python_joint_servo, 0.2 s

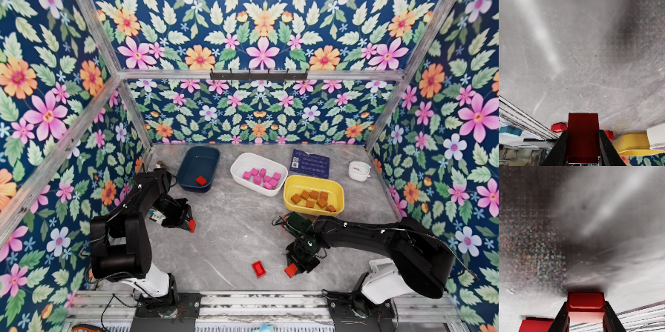R joints 49 83 39 -40 -18 101, 113 -107 20, -19 25 -95, -79 -61 0, 31. L joints 8 88 61 -70 24 -73, 237 266 104, -7 -40 -91, 99 -16 0, 31. Camera -152 50 875, 65 0 -76, 0 -100 0
right.servo_j([0.849, 1.457, 0.674, -0.704, -0.310, 1.762])
right.gripper.move(0.031)
left.servo_j([0.133, 1.530, 1.072, -1.221, 0.415, -1.271])
left.gripper.move(0.031)

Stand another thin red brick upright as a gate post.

right.servo_j([0.901, 1.393, 0.761, -0.798, -0.258, 1.733])
right.gripper.move(0.000)
left.gripper.move(0.000)
